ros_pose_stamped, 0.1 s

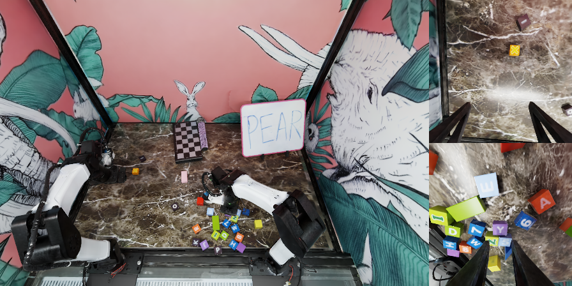R 197 -136 57, -1 -1 -100, 97 -26 -1, 37. L 296 366 127, 28 3 -96, 11 -99 0, 93. Camera -111 -73 895, 62 1 -78, 1 -100 0
right_pose: {position: {x: 0.1973, y: -0.1357, z: 0.0566}, orientation: {x: 0.793, y: 0.609, z: -0.005, w: 0.001}}
right_gripper: {position: 0.0371}
left_pose: {position: {x: 0.2960, y: 0.3665, z: 0.1272}, orientation: {x: -0.988, y: -0.055, z: -0.144, w: 0.006}}
left_gripper: {position: 0.0930}

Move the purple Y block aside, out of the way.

right_pose: {position: {x: 0.1971, y: -0.1346, z: 0.0547}, orientation: {x: 0.797, y: 0.604, z: -0.006, w: 0.004}}
right_gripper: {position: 0.0369}
left_pose: {position: {x: 0.2959, y: 0.3664, z: 0.1270}, orientation: {x: -0.988, y: -0.055, z: -0.144, w: 0.006}}
